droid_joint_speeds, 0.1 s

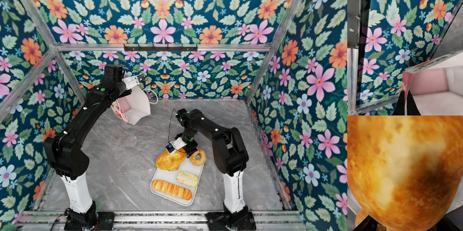R joints 25 118 92 -68 -12 -95, 313 -110 64, -18 15 -97, 84 54 -8, 75. L joints -16 111 114 -33 -13 62, 553 183 324, 87 -1 -49, -47 -32 -82, 3. Camera -117 -53 890, 63 0 -78, 0 -100 0

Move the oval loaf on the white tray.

[-0.01, -0.03, -0.04, 0.02, -0.01, -0.01, 0.00, 0.00, 0.00, 0.00, 0.00, 0.00, 0.00, 1.00]
